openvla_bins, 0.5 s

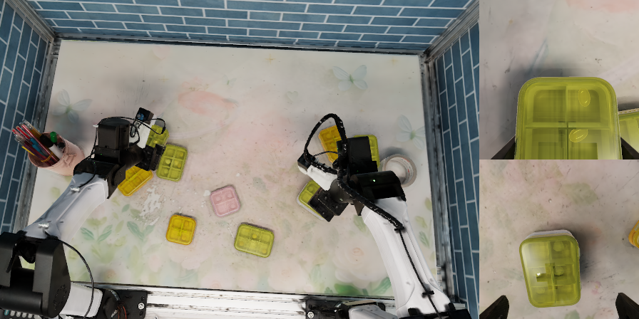R 215 78 847, -13 12 98, 65 -74 18, 88. L -245 -42 942, 24 -29 92, 92 38 -12, 70. Camera 948, 0 -23 -97

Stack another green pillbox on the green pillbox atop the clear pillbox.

142 78 138 127 137 163 225 179 147 116 130 135 156 185
